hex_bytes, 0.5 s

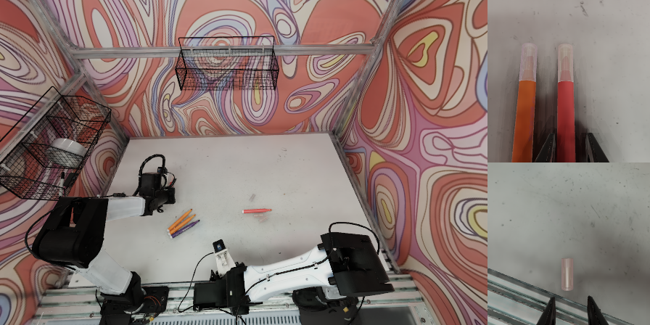R -56 736 146, -18 87 46, 92 -2 40, 29. L -330 778 465, -1 76 65, 100 -1 2, 25. Camera 792, -1 78 63, 100 1 0

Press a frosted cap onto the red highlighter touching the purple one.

7717FD9AE7F67FC7F2B2F9119476097157CD927B61
